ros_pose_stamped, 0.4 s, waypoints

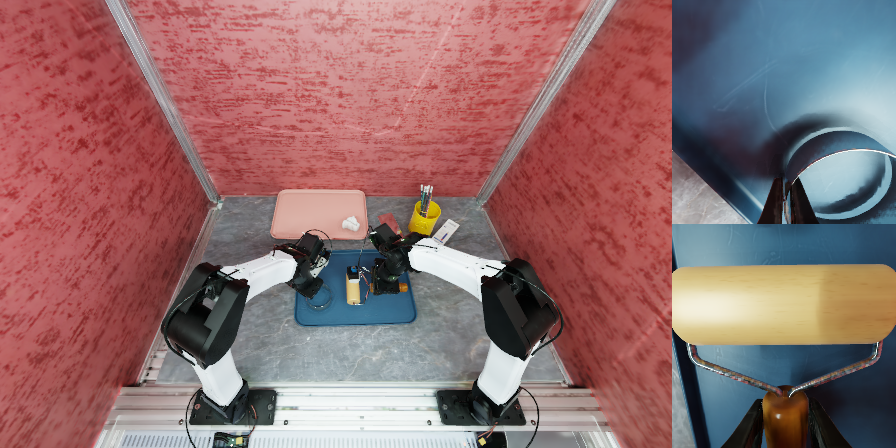R 300 -71 59, 2 23 -97, 100 0 2, 28. L 309 140 27, 16 -10 -98, -57 -82 -1, 4. Camera -52 59 797, 63 -1 -77, 0 -100 1
right_pose: {position: {x: 0.2998, y: -0.0706, z: 0.0586}, orientation: {x: -0.701, y: -0.704, z: -0.090, w: 0.074}}
right_gripper: {position: 0.0281}
left_pose: {position: {x: 0.3092, y: 0.1396, z: 0.0272}, orientation: {x: 0.950, y: -0.296, z: 0.093, w: 0.025}}
left_gripper: {position: 0.0038}

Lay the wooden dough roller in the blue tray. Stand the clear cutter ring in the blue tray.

right_pose: {position: {x: 0.2915, y: -0.0686, z: 0.0271}, orientation: {x: -0.695, y: -0.708, z: -0.079, w: 0.094}}
right_gripper: {position: 0.0000}
left_pose: {position: {x: 0.3081, y: 0.1375, z: 0.0250}, orientation: {x: 0.950, y: -0.296, z: 0.094, w: 0.027}}
left_gripper: {position: 0.0000}
